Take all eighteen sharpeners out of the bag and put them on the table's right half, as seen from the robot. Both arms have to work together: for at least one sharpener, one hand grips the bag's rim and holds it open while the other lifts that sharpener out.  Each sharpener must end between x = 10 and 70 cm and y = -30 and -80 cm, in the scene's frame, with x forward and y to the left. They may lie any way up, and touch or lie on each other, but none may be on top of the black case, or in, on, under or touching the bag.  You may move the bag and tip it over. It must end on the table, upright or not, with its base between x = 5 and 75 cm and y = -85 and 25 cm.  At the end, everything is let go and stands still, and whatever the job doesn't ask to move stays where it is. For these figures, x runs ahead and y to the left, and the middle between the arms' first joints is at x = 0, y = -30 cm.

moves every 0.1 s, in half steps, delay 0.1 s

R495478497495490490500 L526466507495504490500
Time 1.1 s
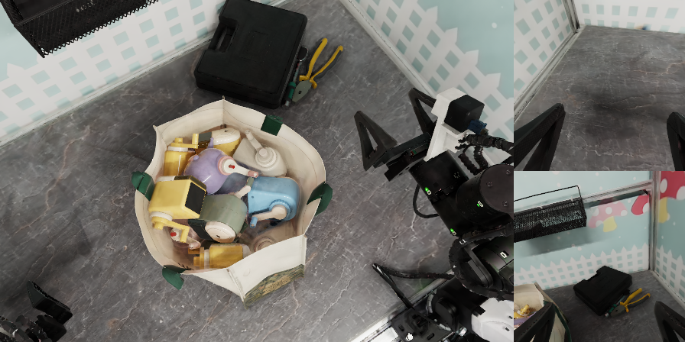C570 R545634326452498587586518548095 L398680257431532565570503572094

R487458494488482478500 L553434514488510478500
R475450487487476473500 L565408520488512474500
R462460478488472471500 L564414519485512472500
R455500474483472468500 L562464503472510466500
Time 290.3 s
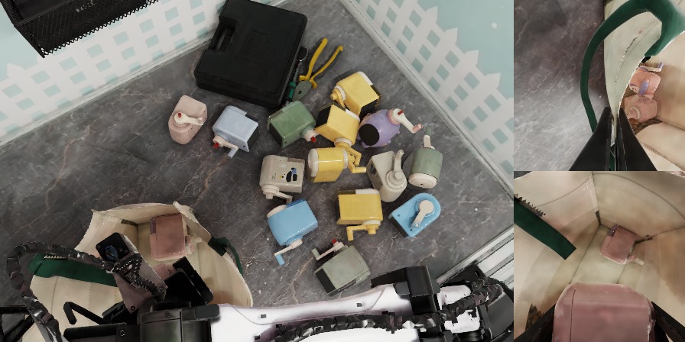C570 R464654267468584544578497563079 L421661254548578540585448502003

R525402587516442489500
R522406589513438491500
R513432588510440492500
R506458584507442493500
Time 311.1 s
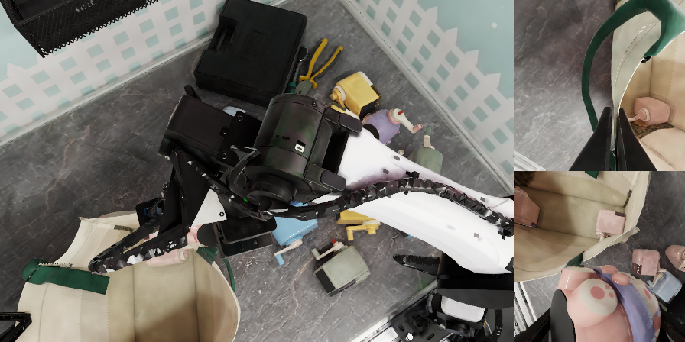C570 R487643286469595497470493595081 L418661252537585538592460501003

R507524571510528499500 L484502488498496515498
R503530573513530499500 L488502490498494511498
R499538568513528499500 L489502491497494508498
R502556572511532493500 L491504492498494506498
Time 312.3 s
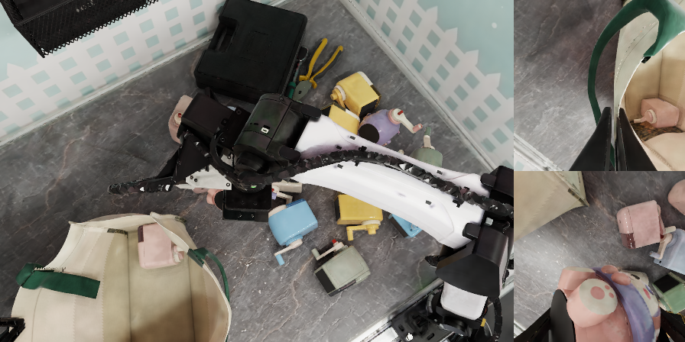C570 R493667303484599507502494600081 L416661250531587538594466502003

R492582540512528489500
R490582534514526490500
R490580531517526492500
R494586529515526491500
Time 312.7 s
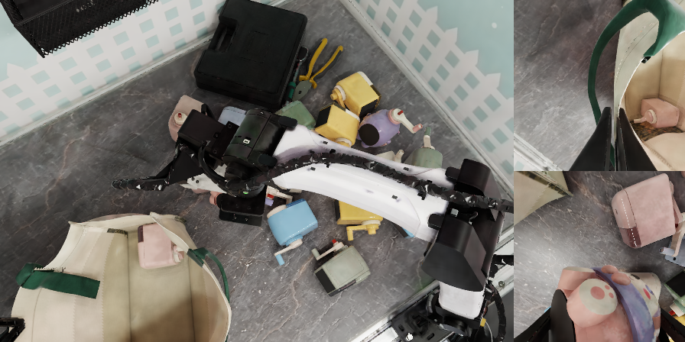C570 R493680305492599509515492599081 L416661250531587538594466502003

R492574528514522492500
R489566524513516494500
R489554521513510499500
R491552518513506499500
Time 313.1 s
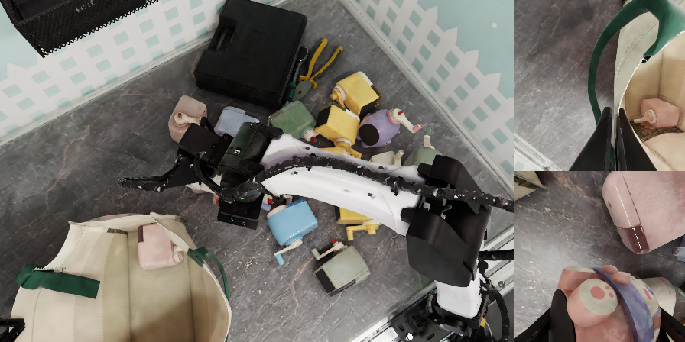C570 R494689306496599510521491597081 L416661250531587538594466502003

R492550516511504498500
R492546516511504498500
R492536516511504498500
R495532516511504498500
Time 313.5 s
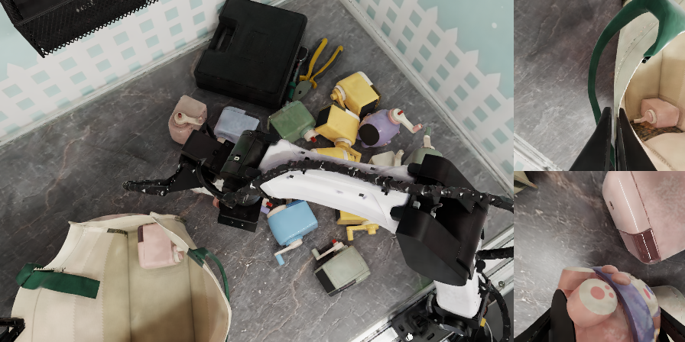C570 R493695307495599511522490597081 L416661250531587538594466502003

R495532516510504495500
R496536514510504495500
R498538515510504495500
R499534513510504495500
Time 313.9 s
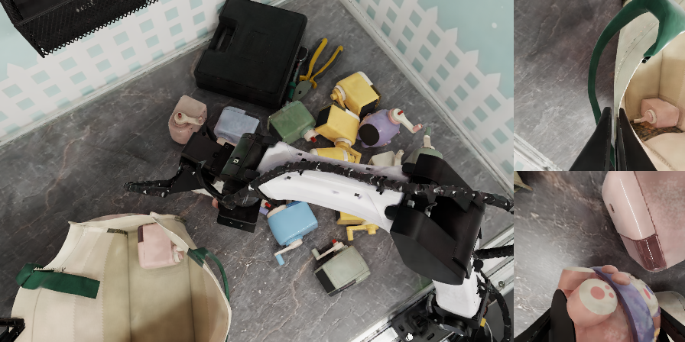C570 R493696307495599512523490597081 L416661250531587538594466502003

R499528513510504495500
R499526513510502495500
R499524513510502495514
R501522513509502494514
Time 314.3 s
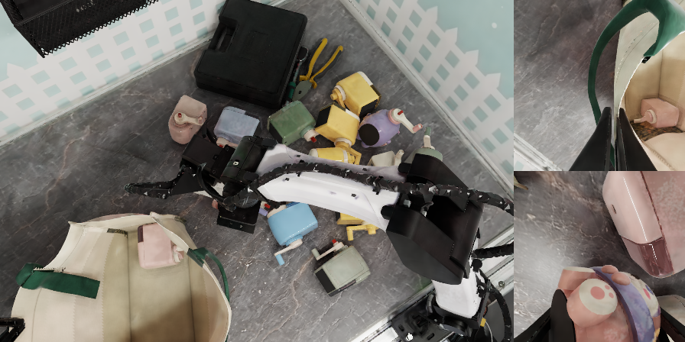C570 R492698307494599512523490597083 L416661250531587538594466502003

R501522513509502494510
R502522511509502494500
R502522511509502494500
R504520509507502493500
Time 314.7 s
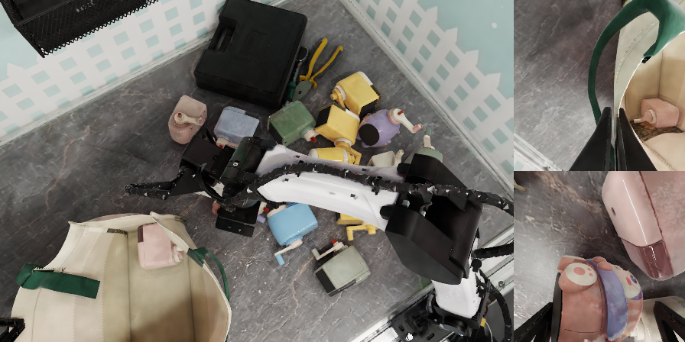C570 R492698307494599513523489597094 L416661250531587538594466502003

R504514509506504494500
R503506507
R500498504
R499496502
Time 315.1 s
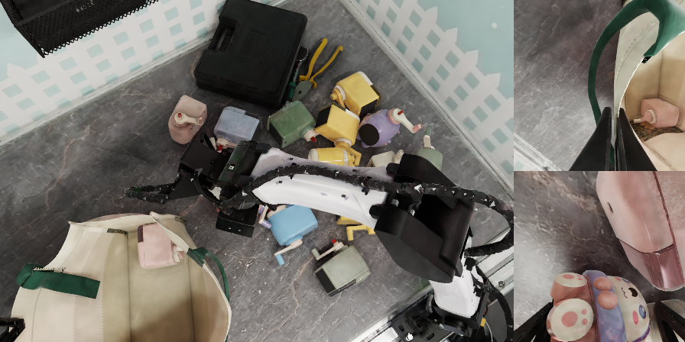C570 R493701309497599516524485596094 L416661250531587538594466503003

hold
hold
hold
R501452491496500502500
R501406484
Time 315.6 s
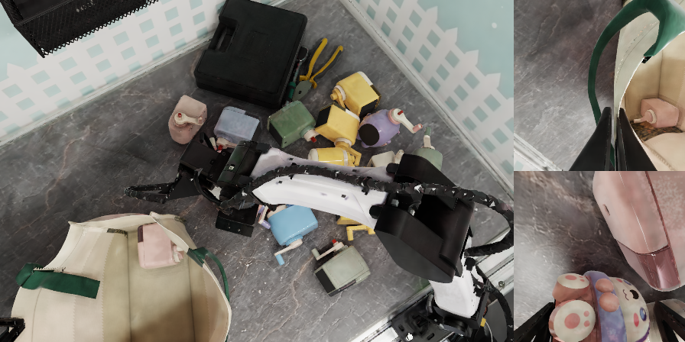C570 R493701309498599516524485596094 L416661250531587538594466503003

R498366477487512513500
R495338471480522525500
R503332457470530528500
R508340446463532529500
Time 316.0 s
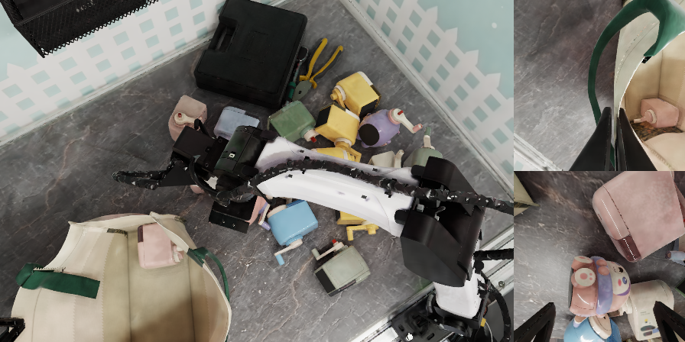C570 R491686307493599513530489595094 L416661250531587538594466503003

R512354436460534527500
R514362429456536524500
R510364414456538524500
R506362404455538526500
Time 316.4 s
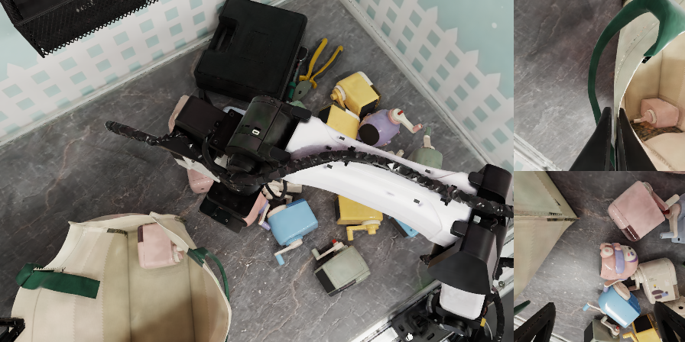C570 R490663299480598499547510587094 L416661250531587538594466503003

R497366392455540523500
R489370379455540523500
R479392380457536520500
R480414390460532515500
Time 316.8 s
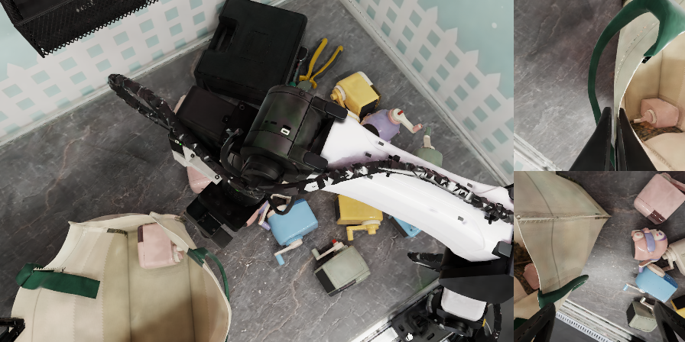C570 R487647284469594487561530574094 L416661250531587538594466503003

R478426403464532513500
R485444434472524511500
R477458436472522506500
R466468434471522505500
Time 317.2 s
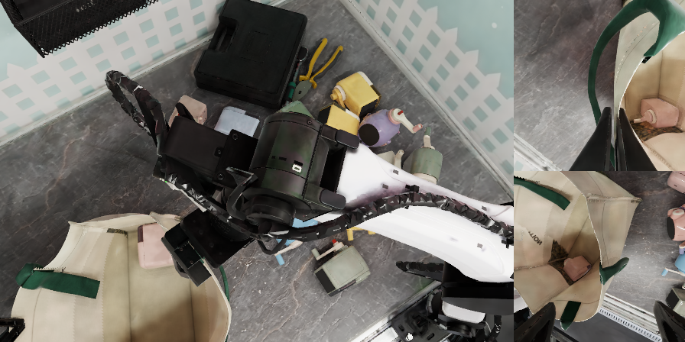C570 R484640273464591481568540561094 L416661250531587538594466503003

R451468420468524506500
R462482436473516505500
R454498442473518502500
R447504445471520501500
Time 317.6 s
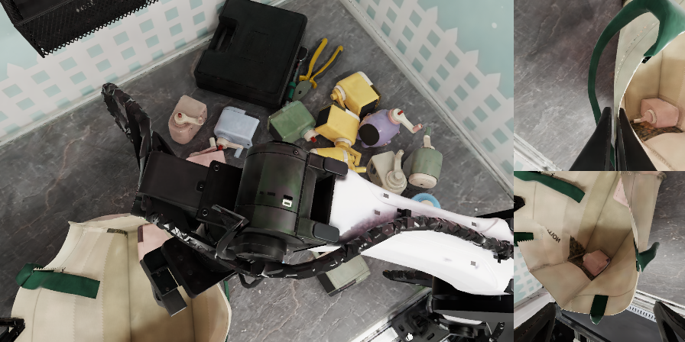C570 R479638263462589475573546551094 L416661250531587538594466503003

R434510437468522499500
R428522431466520498500
R427528435464518496500
R430530442464520496500
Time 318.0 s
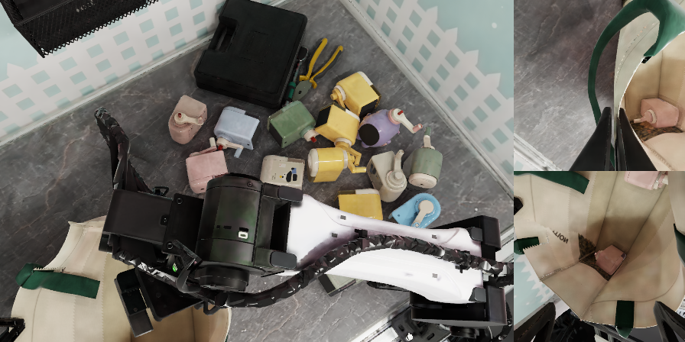C570 R470645254464587467581546535094 L416661250531587538594466503003

R433536448464518494500
R436540448464516494500
R443540452467514493500
R451546455464512489500
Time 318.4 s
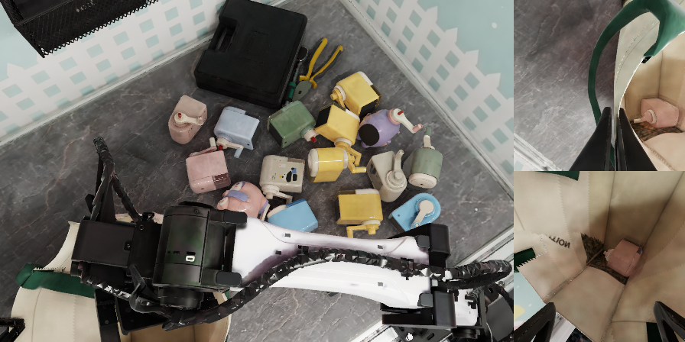C570 R462655247467585459588543520094 L416661250531587538594466503003

R458552457462510485500
R469542464465508488500
R479546466464506482500
R488548466463504479500
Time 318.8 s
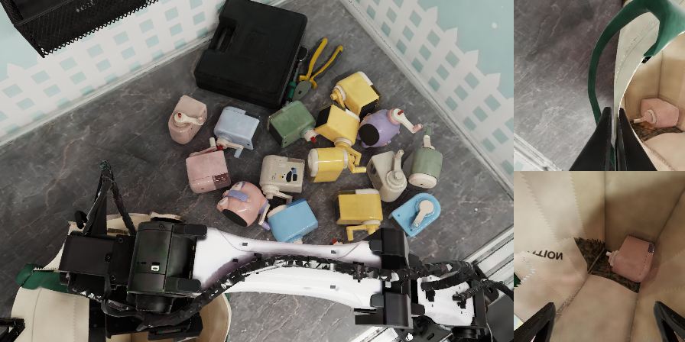C570 R458665243473582449593536509094 L416661250531587538594466503003

R491536473468502482500
R499540478470502481500
R505530482470500481500
R509524482470500481500
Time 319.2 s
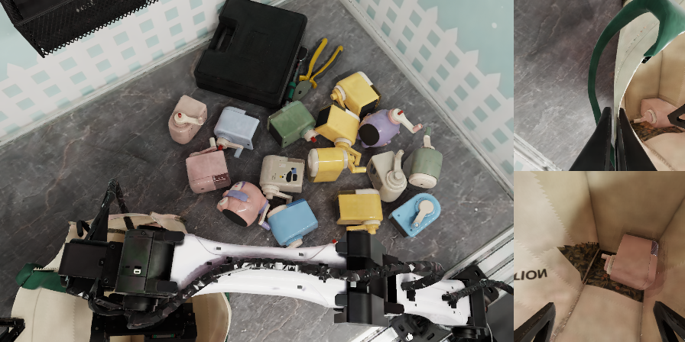C570 R457674240481579441596527504094 L416661250531587538594466503003

R509518486475500484500
R513514491476500485500
R513506494480500487500
R513506494480500487500
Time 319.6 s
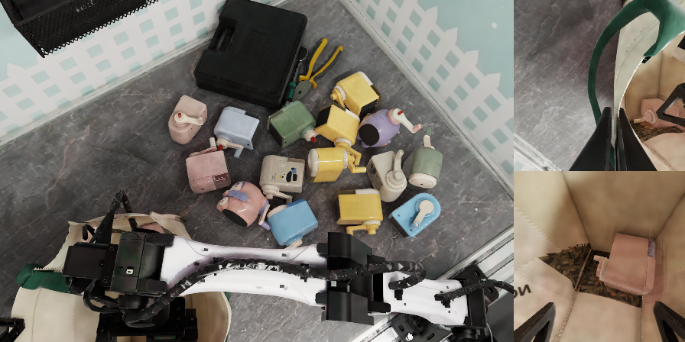C570 R458679237488575435598519503094 L416661250531587538594466503003

R512508496481500488500
R512508496481500488500
R511504498482500491500
R511506498482500491500
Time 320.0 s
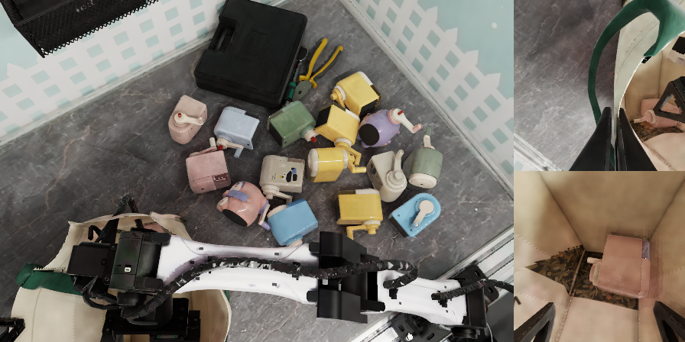C570 R460682237492573432599513502094 L416661250531587538594466503003

R509504496484500492500
R508504498485498493500
R508502498487498494500
R506496499488498497500
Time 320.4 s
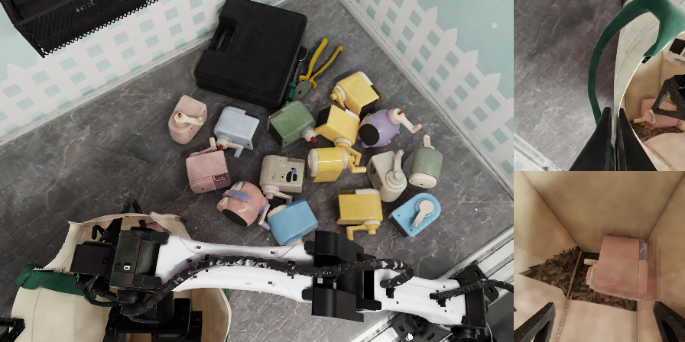C570 R461683236494571430600510501094 L416661250531587538594466503003

R504490500489500498500
R502488501488500500500
R502488501490500501500
R502490501491500499500
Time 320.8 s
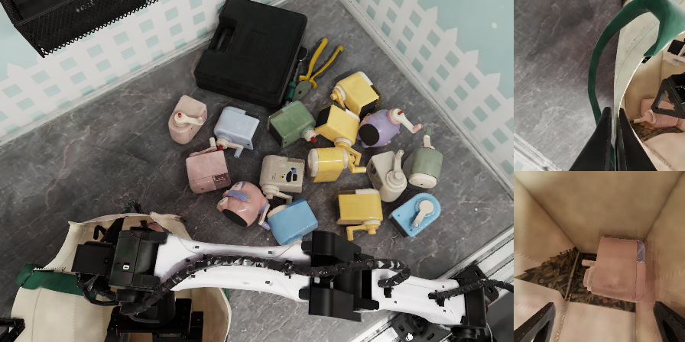C570 R461683236495570428600509501094 L416661250531587538594466503003

R503494499
R502498497
R502500497
hold
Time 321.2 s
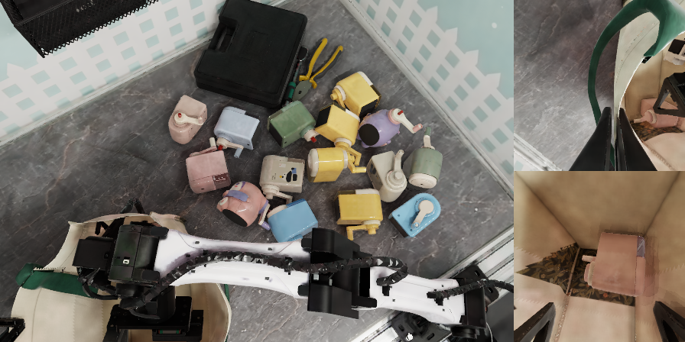C570 R461682237495567426600508501094 L416661250531587538594466503003

hold
hold
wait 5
R507510485496506488500
R515520469489512472500
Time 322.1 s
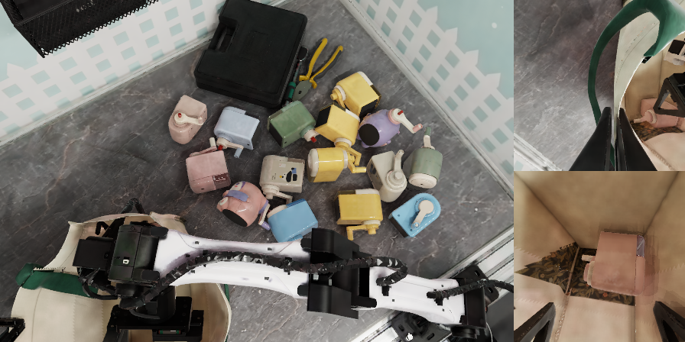C570 R461682236495567426600508500094 L416661250531587538594466503003

R514536455491512473500
R512546439493510481500
R507546436495506490500
R498524440 L496500502
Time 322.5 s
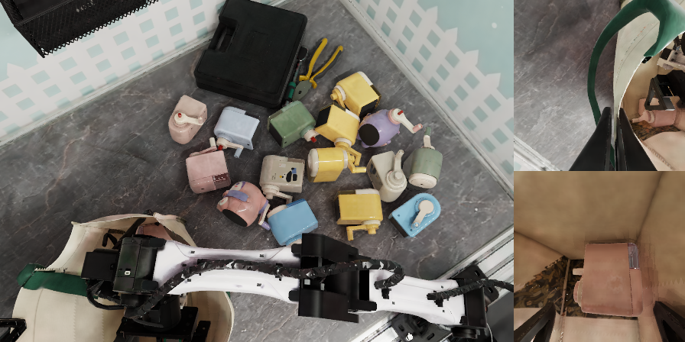C570 R464693231500565424600493494094 L418660250534586538593462503003

R496492450498500506500 L488502504500500507498
R501480461 L485502505500500507498
R508472469 L485502505500500507498
R511472471 L487502506501500506498
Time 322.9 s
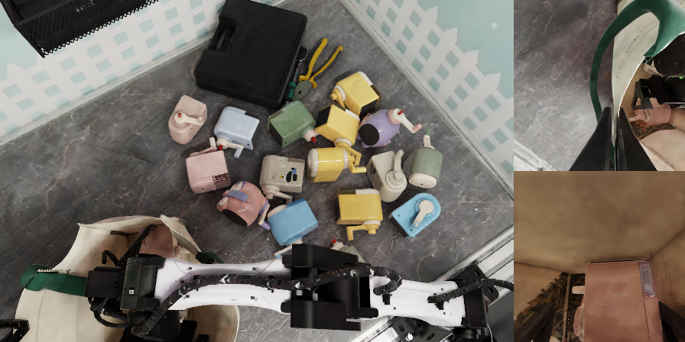C570 R462696228498565424600495493094 L418660249534586538593463502003

R512470474499498502494 L487502506
R513468475499496502494 L488502504
R513468475499496502488 L490500505
R514470478499496502488 L492500505
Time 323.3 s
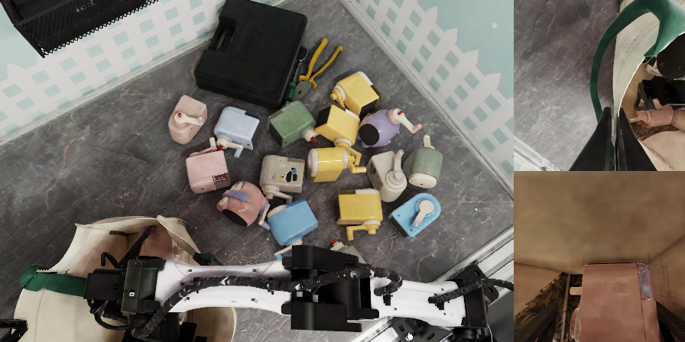C570 R462696227498564424600495493086 L417661249532587538593465502003

R513472480499496502488 L495498504
R510476485500498500488 L497498505
R511482486498498499488 L500498504
R510486488498498496494 L500496504
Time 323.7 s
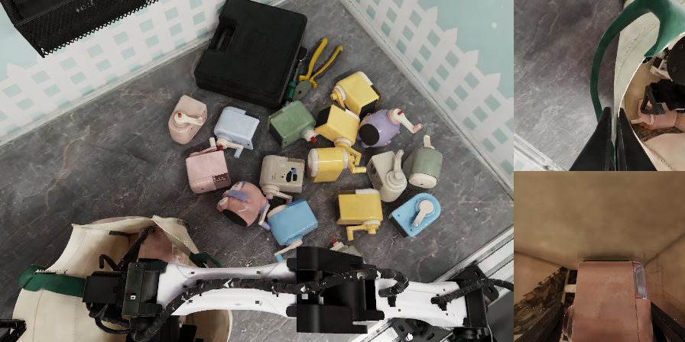C570 R462693226496565424600498493077 L416661249532587537594465502003

R509492489498498496494 L498496506
R508484495498498496494 L498496506
R504470500498498496504 L498496506
R500446512498508496500 L498496506
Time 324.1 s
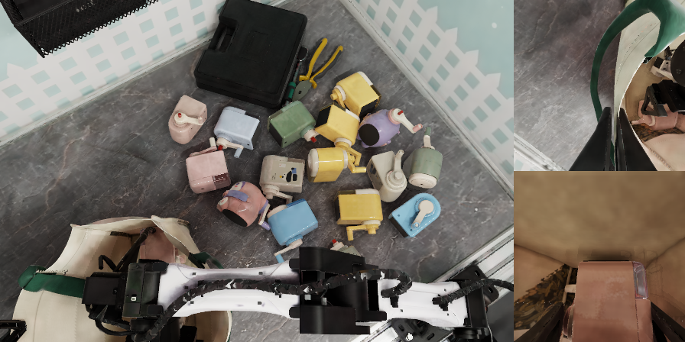C570 R462692226497565424600497493077 L416661249532587537594465502003

R495428523498518496500 L498496506
R491418532498528496500 L500494504
R484400544497534501500 L498494506
R479412541497528505500 L497494508505500503497
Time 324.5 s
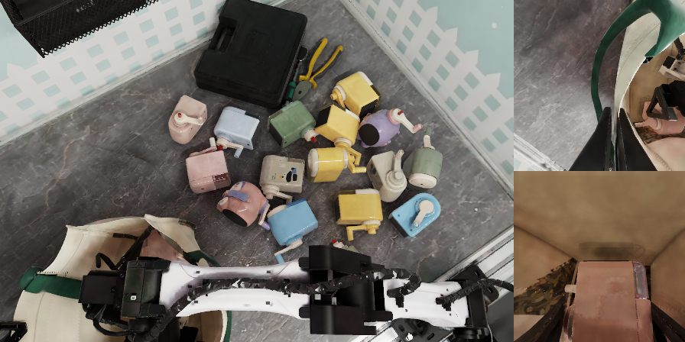C570 R463684227493566425599494486077 L416662248532588535593464505003

R481440533497520505500 L498492511508502505497
R489476521497512501500 L498490511508504505497
R493492515497508498500 L498490511508504505497
R494492513496506500500 L500492507507504504497
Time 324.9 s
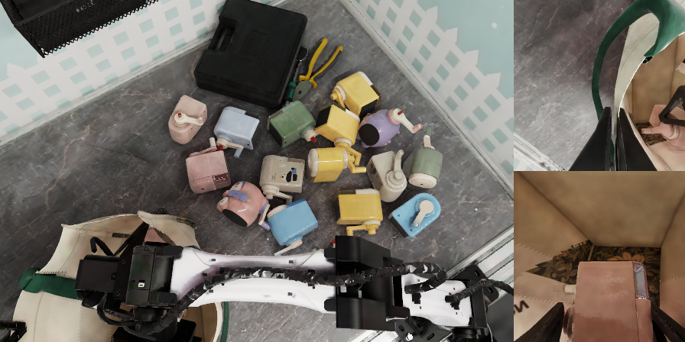C570 R461678230487566426598496479077 L416662249532588536593465504003

R494490513494504501500 L501494503
R494490513 L504496498
R496490510 L507496493
R496492507 L507498493
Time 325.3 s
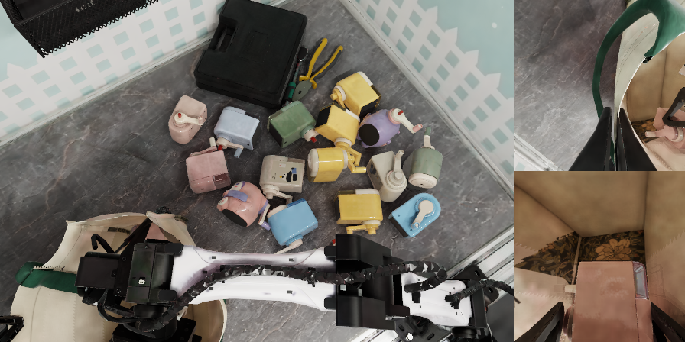C570 R461677231486565426597495478077 L415661251530587539594466502003

R497494505 L509498494
R496494502 L510498492
R496496502 L510498492
R496498502 L510500492
